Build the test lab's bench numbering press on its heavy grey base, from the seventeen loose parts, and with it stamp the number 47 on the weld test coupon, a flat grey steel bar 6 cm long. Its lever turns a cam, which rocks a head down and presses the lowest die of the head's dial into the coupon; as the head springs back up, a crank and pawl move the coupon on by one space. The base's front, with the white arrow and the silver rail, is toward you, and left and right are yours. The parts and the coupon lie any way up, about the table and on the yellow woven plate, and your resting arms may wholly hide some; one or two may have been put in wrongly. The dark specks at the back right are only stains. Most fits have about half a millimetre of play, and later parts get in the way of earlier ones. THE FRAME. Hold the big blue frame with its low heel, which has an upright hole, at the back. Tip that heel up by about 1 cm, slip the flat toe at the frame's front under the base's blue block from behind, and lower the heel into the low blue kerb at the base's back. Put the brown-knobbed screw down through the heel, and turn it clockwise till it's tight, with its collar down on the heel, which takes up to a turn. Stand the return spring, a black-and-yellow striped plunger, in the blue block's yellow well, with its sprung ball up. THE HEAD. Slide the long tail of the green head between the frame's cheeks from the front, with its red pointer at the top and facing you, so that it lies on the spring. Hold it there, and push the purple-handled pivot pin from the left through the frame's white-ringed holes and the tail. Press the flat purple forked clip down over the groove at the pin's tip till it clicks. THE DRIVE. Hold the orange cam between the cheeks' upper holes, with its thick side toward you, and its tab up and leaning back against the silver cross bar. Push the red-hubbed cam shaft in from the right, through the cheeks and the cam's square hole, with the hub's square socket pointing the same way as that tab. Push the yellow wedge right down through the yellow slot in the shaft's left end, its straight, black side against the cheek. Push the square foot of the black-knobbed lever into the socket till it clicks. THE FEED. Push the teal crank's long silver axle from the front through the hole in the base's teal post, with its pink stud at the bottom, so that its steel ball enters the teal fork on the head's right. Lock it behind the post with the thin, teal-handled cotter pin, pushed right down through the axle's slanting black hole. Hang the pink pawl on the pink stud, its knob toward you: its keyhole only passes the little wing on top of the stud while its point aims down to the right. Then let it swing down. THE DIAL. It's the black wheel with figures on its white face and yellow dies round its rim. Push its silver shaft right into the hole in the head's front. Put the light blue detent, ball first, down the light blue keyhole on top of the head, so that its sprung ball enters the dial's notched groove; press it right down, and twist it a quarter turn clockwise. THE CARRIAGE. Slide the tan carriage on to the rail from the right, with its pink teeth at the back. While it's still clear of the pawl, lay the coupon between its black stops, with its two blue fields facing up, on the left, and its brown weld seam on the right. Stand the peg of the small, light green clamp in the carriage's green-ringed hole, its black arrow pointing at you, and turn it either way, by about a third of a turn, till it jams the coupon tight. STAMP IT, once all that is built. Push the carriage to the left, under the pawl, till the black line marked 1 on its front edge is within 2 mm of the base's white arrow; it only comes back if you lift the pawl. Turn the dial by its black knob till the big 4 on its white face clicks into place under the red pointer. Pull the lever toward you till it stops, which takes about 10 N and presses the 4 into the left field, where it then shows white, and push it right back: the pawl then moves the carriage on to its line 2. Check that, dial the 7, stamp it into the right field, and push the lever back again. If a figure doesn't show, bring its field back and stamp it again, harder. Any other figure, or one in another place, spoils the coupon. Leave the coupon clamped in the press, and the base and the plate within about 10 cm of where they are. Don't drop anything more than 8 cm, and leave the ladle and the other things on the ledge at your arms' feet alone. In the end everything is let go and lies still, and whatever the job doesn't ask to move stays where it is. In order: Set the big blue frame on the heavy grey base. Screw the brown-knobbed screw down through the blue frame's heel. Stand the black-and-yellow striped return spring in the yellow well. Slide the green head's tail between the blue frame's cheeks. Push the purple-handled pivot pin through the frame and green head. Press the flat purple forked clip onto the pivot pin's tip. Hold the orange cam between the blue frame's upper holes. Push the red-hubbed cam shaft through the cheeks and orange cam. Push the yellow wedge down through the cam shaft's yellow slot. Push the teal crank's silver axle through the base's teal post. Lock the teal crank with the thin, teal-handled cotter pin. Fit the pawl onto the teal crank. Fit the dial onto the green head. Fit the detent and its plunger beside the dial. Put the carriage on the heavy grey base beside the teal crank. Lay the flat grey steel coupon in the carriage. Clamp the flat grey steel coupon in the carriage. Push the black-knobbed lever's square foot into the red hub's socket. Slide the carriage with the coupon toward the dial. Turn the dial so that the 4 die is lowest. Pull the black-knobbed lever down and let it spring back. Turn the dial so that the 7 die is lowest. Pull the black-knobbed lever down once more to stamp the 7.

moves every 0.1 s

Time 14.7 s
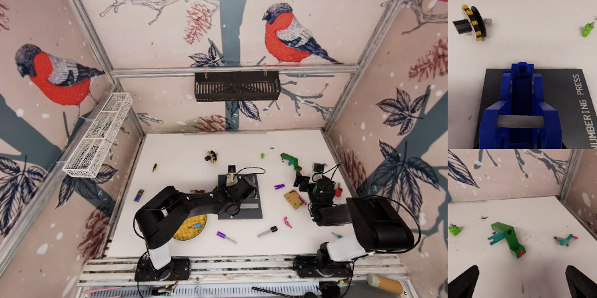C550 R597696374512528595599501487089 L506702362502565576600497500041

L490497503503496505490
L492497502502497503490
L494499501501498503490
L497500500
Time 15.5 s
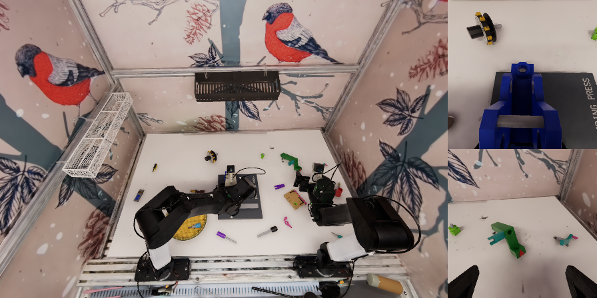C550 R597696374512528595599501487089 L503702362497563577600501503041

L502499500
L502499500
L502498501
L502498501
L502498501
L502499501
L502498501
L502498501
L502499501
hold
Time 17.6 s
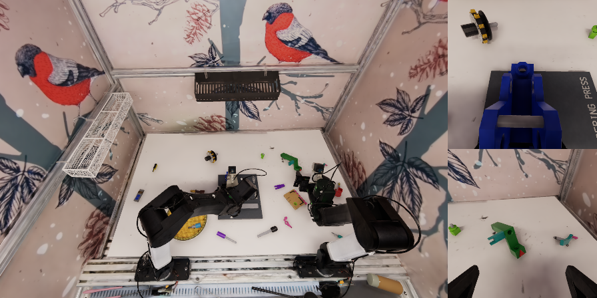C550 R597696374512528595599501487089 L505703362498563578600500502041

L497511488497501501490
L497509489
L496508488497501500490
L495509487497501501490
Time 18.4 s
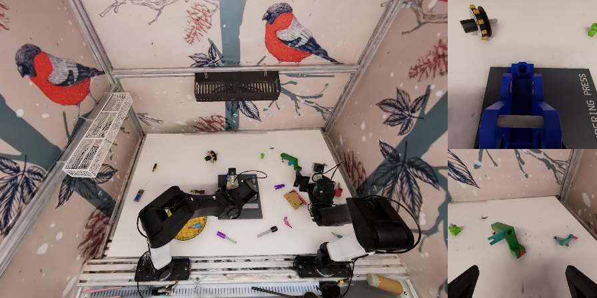C550 R597696374512528595599501487089 L505704361498563578600499503041

L495510486496503503490
L495510486495503503490
L495510486495503503490
L495510486495503503490
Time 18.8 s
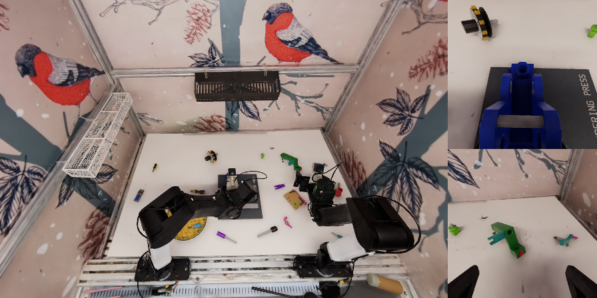C550 R597696374512528595599501487089 L505704361498562579600499503041

L495510487495503503490
L495510487494504504490
L496510487494504504490
L496510487494504504490
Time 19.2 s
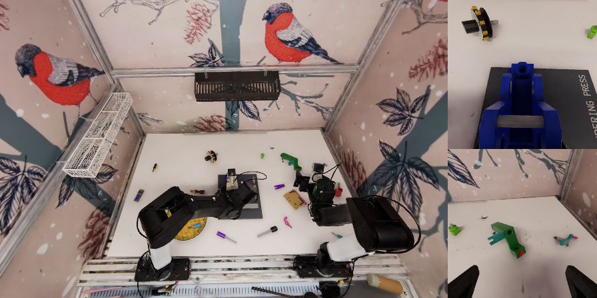C550 R597696374512528595599501487089 L505704361499561579600498503041

L496505494496502503490
L496500502498501502490
L496499504498501502490
L497498506498501502490
L497498506498501502490
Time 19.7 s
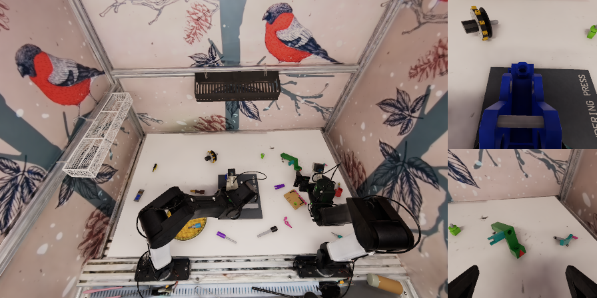C550 R597696374512528595599501487089 L505704361499561579600498503041

L497498506
L498498505
L498498504
L498498504
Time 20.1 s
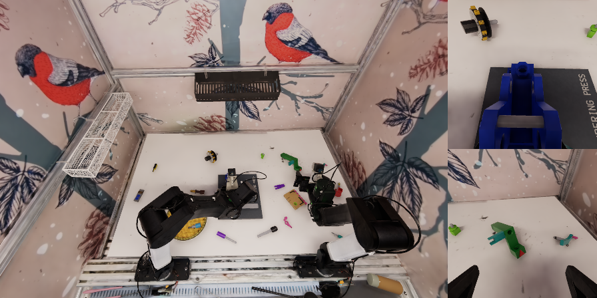C550 R597696374512528595599501487089 L505704361499562579600499502041

L498498505
L498498504
L498498503
L499498503
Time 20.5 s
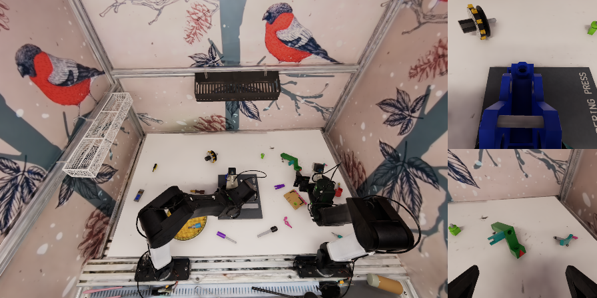C550 R597696374512528595599501487089 L505704361499563577600500501041

L499498503
L499498503
L499498502
L499498502
L499498502
L499498502
L499498502
L499498502
L500498502
L500498502
L500498502
L500498502
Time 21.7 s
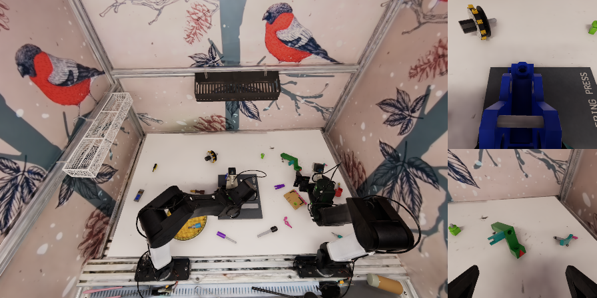C550 R597696374512528595599501487089 L505704361499564577600500501041

L500498502
L501498501
L501498500
L501498500
L502499500
hold
L502501499
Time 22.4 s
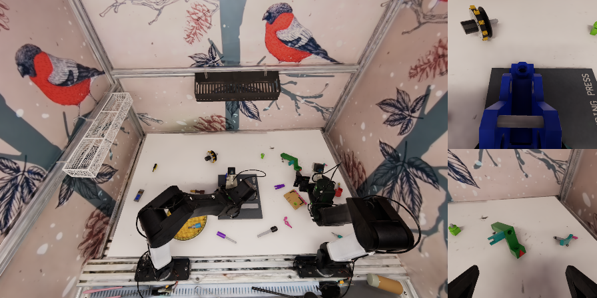C550 R597696374512528595599501487089 L504704361498563577600501502041

L502503499
L502504497
L501505495499501499490
L501506492
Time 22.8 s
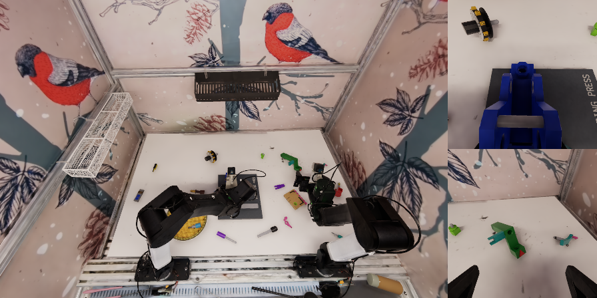C550 R597696374512528595599501487089 L504704362498563578600501502041

L501507489498502500490
L502507488
L501508486497502500490
L501509485496502500490
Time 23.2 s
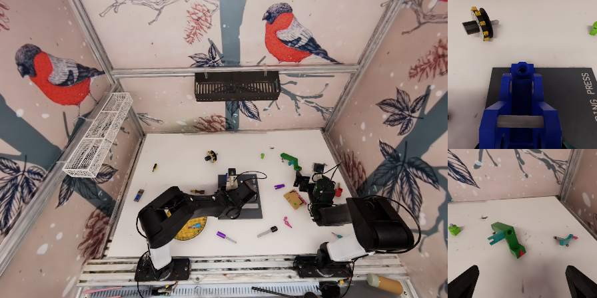C550 R597696374512528595599501487089 L505704360498562578600501502041

L500509485495502500490
L499510486495502501490
L499510486495503501490
L499510487495503501490
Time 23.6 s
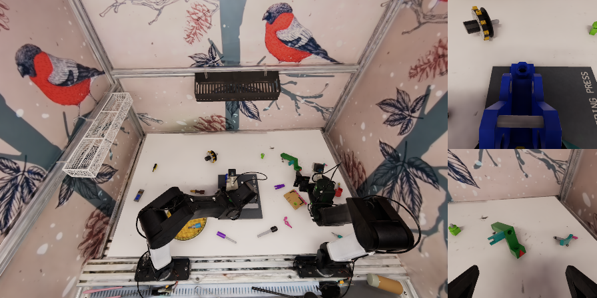C550 R597696374512528595599501487089 L505704360498562578600501502041

L499510487495503501490
L500510488495503501490
L500510488495503501490
L500510490495503501490
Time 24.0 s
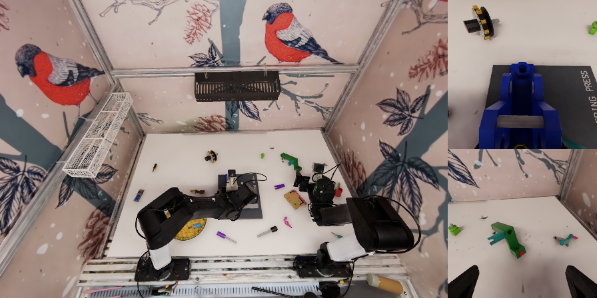C550 R597696374512528595599501487089 L505704359498562579600501502041

L500510490495503501490
L500510491495503501490
L500509492495503502490
L500509492495503502490
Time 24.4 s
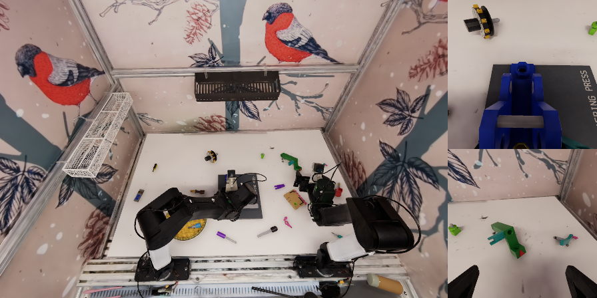C550 R597696374512528595599501487089 L504704359498562579600500502041

L500510494492503502490
L500510496489503502490
L500509499488502502490
L500508501487501501490
L500507501490501501490
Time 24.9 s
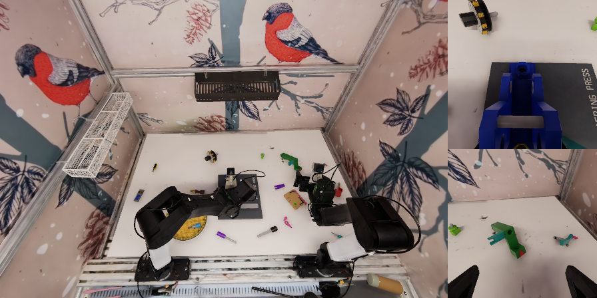C550 R597696374512528595599501487089 L504704360499567574600499502041

L501505502493501501490
L501505501495500502490
L501505501496500502490
L501504501496500502490
